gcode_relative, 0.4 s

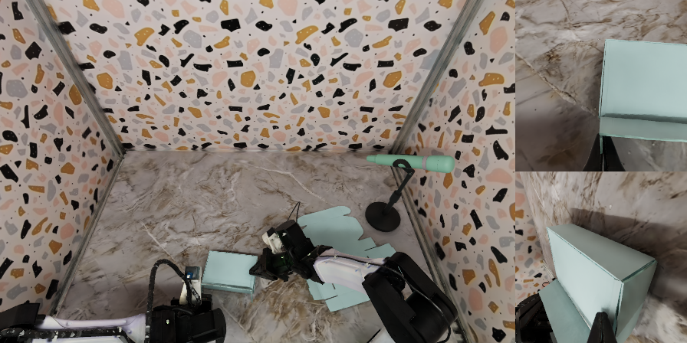R 224 -6 53, 1 77 -63, -3 -63 -77, 0. L 161 142 54, 74 -3 -67, -2 -100 3, 0. Camera -74 -29 859, 65 2 -76, 2 -100 -1

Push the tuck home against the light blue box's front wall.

T1 G91 G1 X-0.4 Y0.2 Z0.1 A-0.1 B0.1 C-0.3 S0.0
T2 G91 G1 X-0.5 Y0.3 Z-0.1 A0.0 B-0.2 C-0.2 S30.0
